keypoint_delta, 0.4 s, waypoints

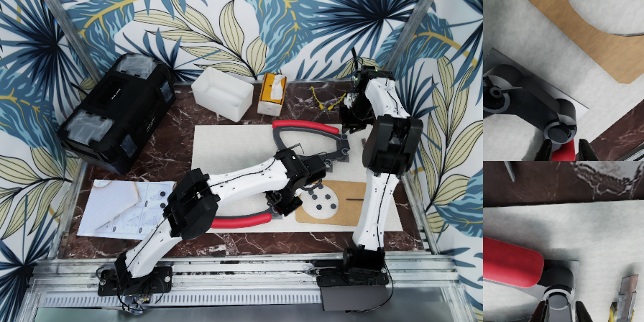R 369 825 590, -1 100 1, 100 1 -3, 23. L 110 827 307, -1 100 -1, 59 -1 -81, 24. Camera 887, -1 87 49, 100 1 0

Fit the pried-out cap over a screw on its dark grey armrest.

R498500498505500493496500493 L500500500497500504503500496
